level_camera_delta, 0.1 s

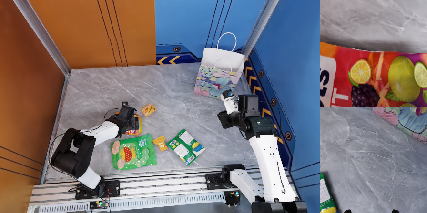R 280 734 389, -15 80 59, 95 -4 30, 37. L -182 930 448, -1 85 52, 100 -1 3, 81. Camera 954, 0 86 51, 100 1 0

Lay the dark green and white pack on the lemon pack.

R475521478495485500542 L500479499500500500498
